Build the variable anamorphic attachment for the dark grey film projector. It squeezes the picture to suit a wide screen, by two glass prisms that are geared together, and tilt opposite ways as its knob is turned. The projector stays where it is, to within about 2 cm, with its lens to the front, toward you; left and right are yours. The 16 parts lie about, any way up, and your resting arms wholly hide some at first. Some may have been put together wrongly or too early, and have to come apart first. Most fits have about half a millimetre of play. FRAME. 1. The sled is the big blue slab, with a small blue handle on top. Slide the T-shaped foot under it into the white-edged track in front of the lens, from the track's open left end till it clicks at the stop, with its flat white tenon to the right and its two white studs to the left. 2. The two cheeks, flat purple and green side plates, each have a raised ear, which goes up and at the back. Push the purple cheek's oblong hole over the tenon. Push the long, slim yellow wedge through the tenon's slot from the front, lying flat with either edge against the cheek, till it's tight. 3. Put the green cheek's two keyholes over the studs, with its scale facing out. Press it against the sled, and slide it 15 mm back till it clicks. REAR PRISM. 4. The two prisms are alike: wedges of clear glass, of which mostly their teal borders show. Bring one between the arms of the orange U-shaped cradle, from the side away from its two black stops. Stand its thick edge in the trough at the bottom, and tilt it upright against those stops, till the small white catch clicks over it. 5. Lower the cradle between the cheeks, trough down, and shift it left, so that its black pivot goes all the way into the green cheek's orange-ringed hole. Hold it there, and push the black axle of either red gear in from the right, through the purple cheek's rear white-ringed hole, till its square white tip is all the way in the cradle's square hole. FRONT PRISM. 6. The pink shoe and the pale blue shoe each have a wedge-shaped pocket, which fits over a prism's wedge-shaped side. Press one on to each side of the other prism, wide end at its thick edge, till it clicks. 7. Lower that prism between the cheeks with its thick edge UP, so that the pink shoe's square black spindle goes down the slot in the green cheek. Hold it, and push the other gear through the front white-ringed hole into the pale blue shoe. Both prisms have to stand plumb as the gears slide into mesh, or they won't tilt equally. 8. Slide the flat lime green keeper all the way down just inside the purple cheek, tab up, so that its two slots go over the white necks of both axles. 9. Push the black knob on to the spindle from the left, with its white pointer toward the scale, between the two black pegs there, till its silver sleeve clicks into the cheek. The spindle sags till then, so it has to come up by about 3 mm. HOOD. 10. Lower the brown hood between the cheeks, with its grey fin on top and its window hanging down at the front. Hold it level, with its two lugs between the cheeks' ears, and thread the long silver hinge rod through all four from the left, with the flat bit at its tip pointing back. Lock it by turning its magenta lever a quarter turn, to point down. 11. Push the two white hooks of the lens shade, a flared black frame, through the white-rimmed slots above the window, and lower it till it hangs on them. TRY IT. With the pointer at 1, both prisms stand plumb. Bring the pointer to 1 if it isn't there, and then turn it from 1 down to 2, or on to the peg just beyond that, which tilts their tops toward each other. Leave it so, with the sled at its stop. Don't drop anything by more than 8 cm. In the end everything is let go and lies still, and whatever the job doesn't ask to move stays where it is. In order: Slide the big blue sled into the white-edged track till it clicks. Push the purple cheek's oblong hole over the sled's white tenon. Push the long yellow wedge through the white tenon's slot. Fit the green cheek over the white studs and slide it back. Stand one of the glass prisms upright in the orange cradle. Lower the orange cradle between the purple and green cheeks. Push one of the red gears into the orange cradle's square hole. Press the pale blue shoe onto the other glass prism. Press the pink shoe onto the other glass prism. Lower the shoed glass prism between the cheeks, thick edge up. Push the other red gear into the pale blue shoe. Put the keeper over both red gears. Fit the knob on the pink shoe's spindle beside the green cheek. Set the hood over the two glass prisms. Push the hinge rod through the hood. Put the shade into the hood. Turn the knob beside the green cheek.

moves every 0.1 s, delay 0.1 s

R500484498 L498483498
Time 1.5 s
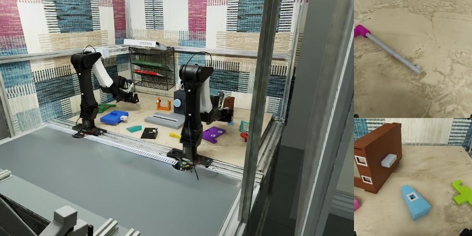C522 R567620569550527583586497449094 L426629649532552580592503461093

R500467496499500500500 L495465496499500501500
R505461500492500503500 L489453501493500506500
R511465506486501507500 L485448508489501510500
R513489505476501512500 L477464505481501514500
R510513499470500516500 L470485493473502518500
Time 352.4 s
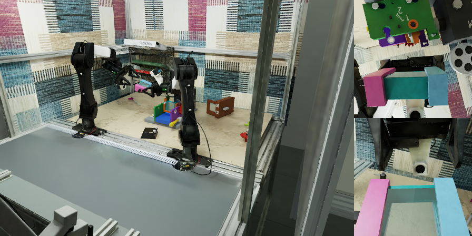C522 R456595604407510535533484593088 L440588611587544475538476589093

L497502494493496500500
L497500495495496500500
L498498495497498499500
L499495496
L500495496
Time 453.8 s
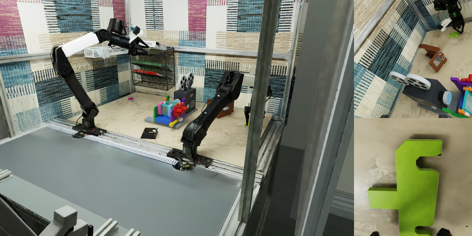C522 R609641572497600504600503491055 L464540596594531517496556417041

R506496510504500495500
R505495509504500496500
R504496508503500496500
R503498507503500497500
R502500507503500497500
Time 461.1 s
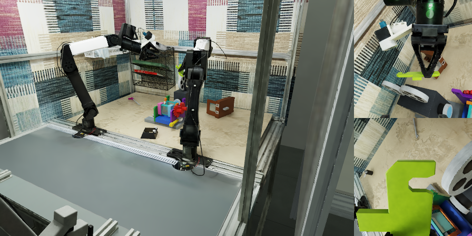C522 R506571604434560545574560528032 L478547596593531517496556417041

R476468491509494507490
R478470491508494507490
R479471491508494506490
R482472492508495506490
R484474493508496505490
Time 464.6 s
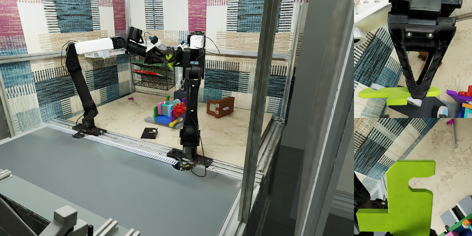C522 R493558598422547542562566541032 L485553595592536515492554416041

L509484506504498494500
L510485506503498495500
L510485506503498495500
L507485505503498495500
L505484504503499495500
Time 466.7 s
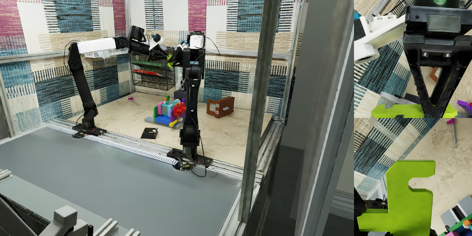C522 R492559598422547542563566541033 L489549596594531517496558418016

R507492495502500500513
R515489491 L499503499
R524482485 L499504499
R529479481 L499503499
R522488478506495497500 L499502499
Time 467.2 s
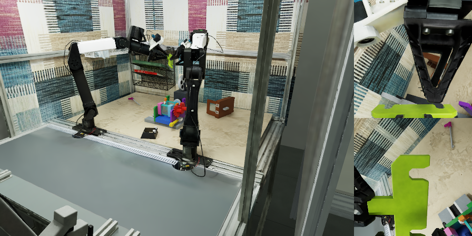C522 R498554596423546545564565542046 L489549597594530518497558419016

R515499477509490494500 L499502499
R511515479512487491500 L499501499
R510522482516485490500 L499501499
R510533485517486490500 L505510497497502506490
R510534485520487491500 L512519495495503510490
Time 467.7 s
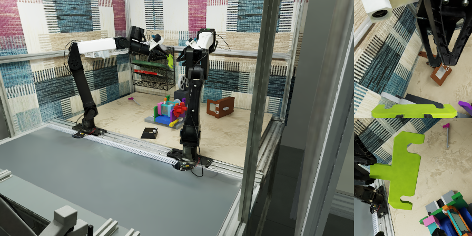C522 R506558590423547542563555554046 L489549597594530518497558419016

R508526486522488491500 L516524495494504513490
R506522487524489491511 L519528494493505514490
R505523488524490492511 L517531491492506516490
R504528486522491492506 L515530489492506516490
R505530488521491493500 L514529487492507516490
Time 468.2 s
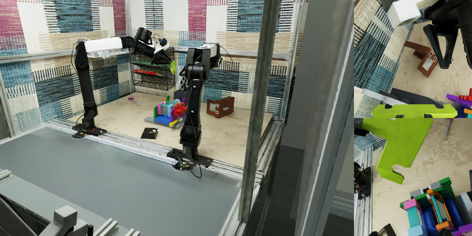C522 R510575585421547540560541569057 L495558596589545512486551415016

R505531490521492493500 L512531486492507516490
R505531491520492494500 L511533486491507516490
R504533492519493494500 L510534485491506517490
R504532493518494494500 L509534484491507517490
R504533493517494495500 L507533483491507517490
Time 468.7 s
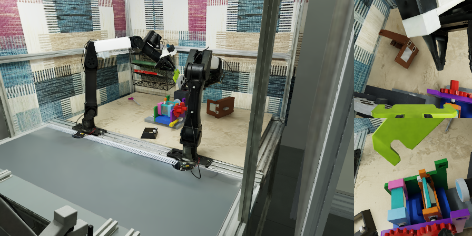C522 R513592581421545541555526579057 L500568593580560503473539412016

R504532493517495495500 L505533483491507517490
R504533494516495495500 L503534482491506517490
R503537494514496496500 L503534481491506517490
R502539493513496496500 L501537480490507518490
R501541491512496497500 L500537479490507519490
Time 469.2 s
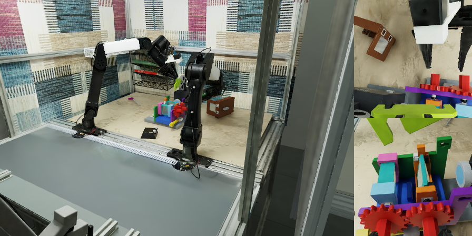C522 R514607578421543543552510585057 L503579589568573493462526411016

R501537492510496498500 L498535481490506518490
R500524494508497499500 L496534481491506517490
R500513497506498500500 L494531482491505515490
R498507496504499500500 L494528483492505513490
R498506495 L495525484493504511490
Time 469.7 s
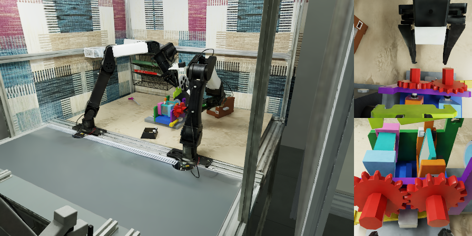C522 R515618576421542545549500587057 L504590585554583483455511412016

R497507494500499502500 L497521486494504510490
R497505495 L498516488495504508490
R497505495 L498515490495503506490
R497504495499500503500 L497515491496503505490
R497504495499500503500 L496517491496502504490
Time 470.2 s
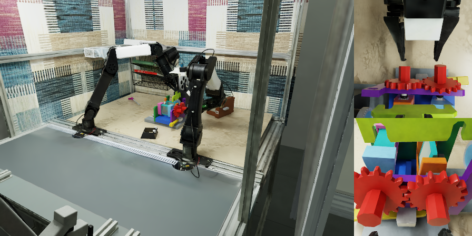C522 R515619576421542545549497587057 L503594583548585479452505412016

R497504494498500503500 L497519492496502504490
R497503494498500503500 L498515493497502503490
R497503495498500503500 L501504494498502500490
R498502496 L501501494
R498501498 L500501493498502500490
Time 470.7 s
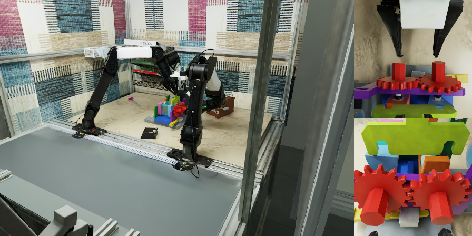C522 R515620575421541545549498587057 L503599582545587478452503412016

L499501493497502501490
L499500493497502501490
L499500494
L498500495
L498501497
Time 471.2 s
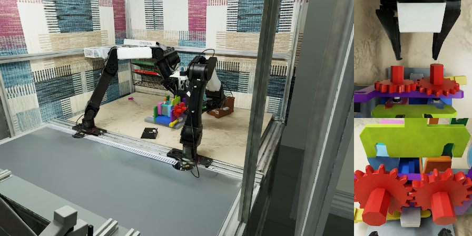C522 R515620575420540545549499587057 L503600581545586476451502413016

L499501498
hold
hold
L500502501
L500503501
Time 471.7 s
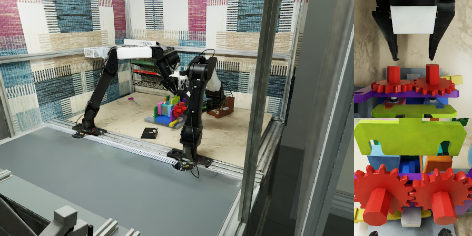C522 R515620574420540545549499587057 L502599581544586475450501413016

L500503501
L501503501
L501503501
L501502501
hold
hold
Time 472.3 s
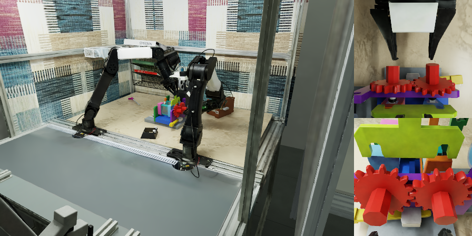C522 R515620574420540545549499587057 L502600581544586475450500413016

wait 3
L501502501500500498490
L502504501500500497490
L501507501
L500505502
L500501503501500496490
L500498503501500496490
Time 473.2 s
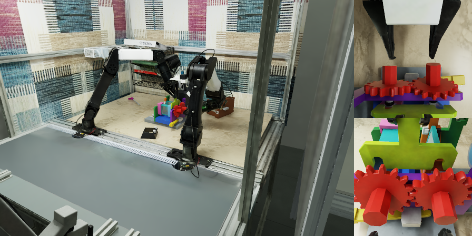C522 R515620574420540545549499587057 L503604580542587474450499413016

L500496502501500496490
L500492501501500495490
L500490501501500495490
L499490501501500496490
L499488501501500496490
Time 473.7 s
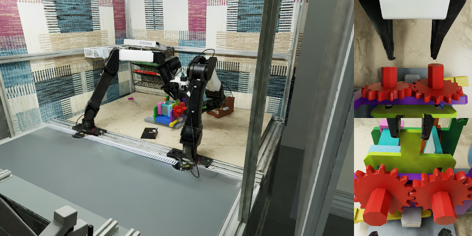C522 R515620574420540545549499587057 L503606580543587474450499413016

L498488501501500496490
L498489501501500496490
L499491501
L500496501
hold
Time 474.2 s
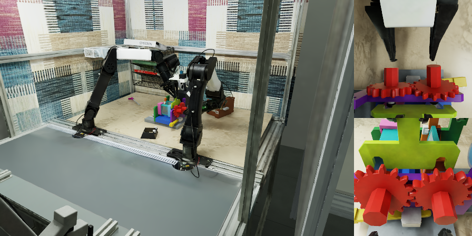C522 R515620574420540545549499587057 L503603580546585475450502414016

L500503501
L499503501
L500502501
L500502501
L500502501
L500502501
L500502501
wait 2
R499499500496500502500 L500503500
R497497501492499504500 L500505501499500500490
R496496502489499506500 L499507501
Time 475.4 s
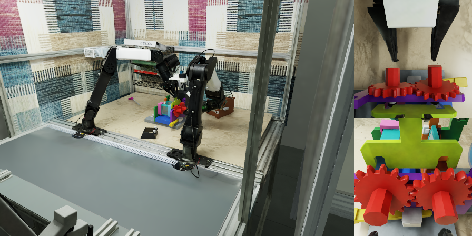C522 R514620574420540544549501587057 L503603581546585475450502414016

R497495504489500506500 L499508501499499499490
R495497503492500504500 L502507499
R494498502495499503500 L504503496499500498490
R494498504497499502500 L505499497
R495498505 L504500496
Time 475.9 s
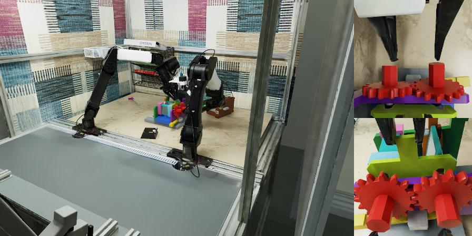C522 R513620574418540540549512587057 L502607581546585474450501413016

R496499506501500500500 L503500496
R498500506503500498500 L502500496
R499501506505500497500 L502499496
R498501505506499497500 L502499496
R497500505507499496500 L501499496
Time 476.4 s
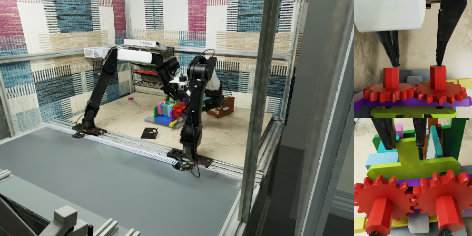C522 R512620575418540540549513586057 L503607581546585474450501413016

R497499505508499495500 L501498498
R497499504509499495500 L500498499
R497497505509499495500 L500498499
R498497505510499494500 L500498499
R498496505509499494500 L500498499
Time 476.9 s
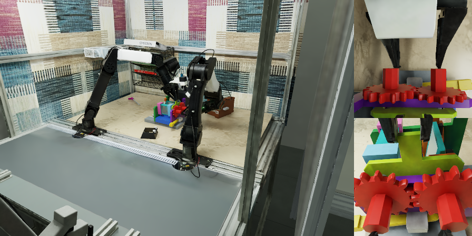C522 R512622575419540542549508587057 L503608581547585474451501413016

R498496505510499494500 L500497499
R498497505509499494500 L500497499
R498497505508499495500 L500497499
R498496505506499495500 L500497499
R498495505505499496500 L500498500
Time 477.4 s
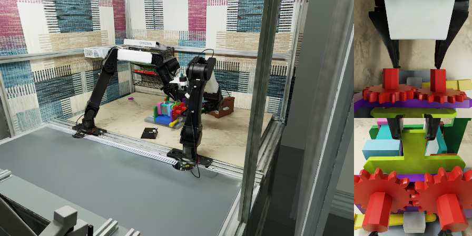C522 R512623575420540545550502587057 L503608581547585474451500413016

R498495504505499496500 L500498500
R498495504504498497500
R498495504504498497500
R498495504504499498500
R498495503503499499500
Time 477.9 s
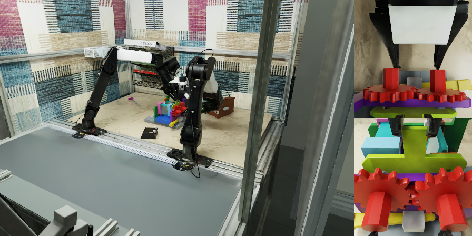C522 R512623575421541545550500587057 L503607581547585474451501413016

R498495503503499499500
R498495503503499501500
R499495503503499501500
R499496503503499501500
R499496502
R499496502
R499496502
R499496502
R499496502
R499496502
R499496502
R499496502 L501501499
R499496502 L501502500
R499496502 L501503500
R499496502 L501504500
R499496502 L501506500
R499496502 L501507499
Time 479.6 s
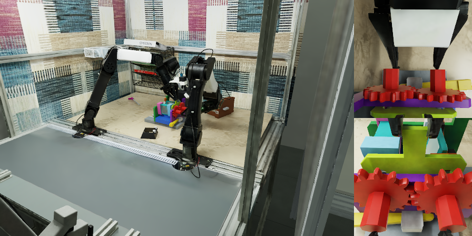C522 R512623575422543545550498587057 L503607581547584474451501413017

R499496502 L501508499
R499496502 L501508500
R499496502 L501508500
R499496502 L501508500
R499496502 L501507500
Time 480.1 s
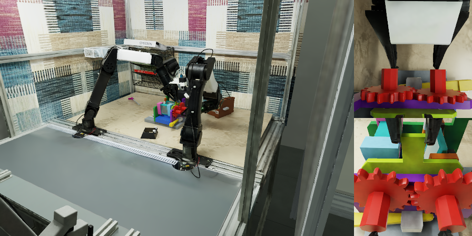C522 R512623575422542546550498587057 L503609581547584474451501413017

R499496502 L501505500
R499496502 L501505500
R499496502 L502505500
R499496502 L501505500
R499496502 L501505500
R499496502 L501504500
R499496502 L501503500
